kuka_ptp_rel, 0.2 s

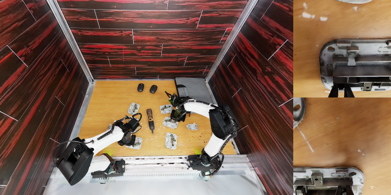R joints 25 102 64 -50 1 51, 278 -172 29, 1 0 -100, -44 -90 0, 7. L joints -42 74 36 -51 0 -29, 135 184 28, 1 -1 -100, -23 -97 0, 6. Camera -109 90 862, 60 -5 -80, -7 -100 1

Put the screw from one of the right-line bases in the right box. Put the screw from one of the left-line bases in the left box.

R: PTP_REL {A1 -0.07, A2 0.05, A3 0.79, A4 -0.97, A5 -0.34, A6 0.48}
R: GRIP(4.4)
L: PTP_REL {A1 0.00, A2 -0.29, A3 0.53, A4 -0.51, A5 -0.11, A6 0.01}
L: GRIP(2.9)
